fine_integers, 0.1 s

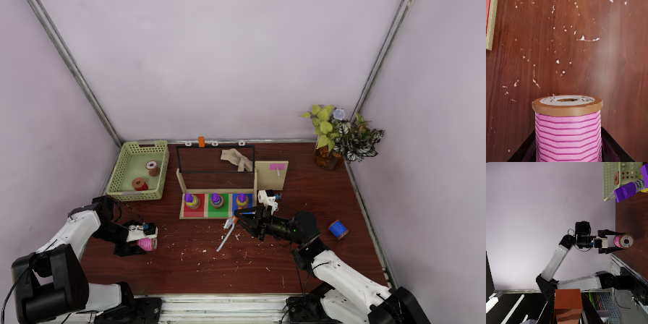R 203 -50 268, 28 96 7, -7 9 -99, 20. L 196 292 72, 4 -44 -90, -99 -12 1, 53. Camera -112 -68 900, 63 0 -77, -1 -100 -1
20328,-4967,26839,-14799,2785,-1526,1960,19554,29162,7200,20854,-18528,4754,5313

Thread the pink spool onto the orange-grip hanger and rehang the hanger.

20328,-4967,26839,-14799,2785,-1526,0,17582,26222,8990,20987,-16332,3804,1317
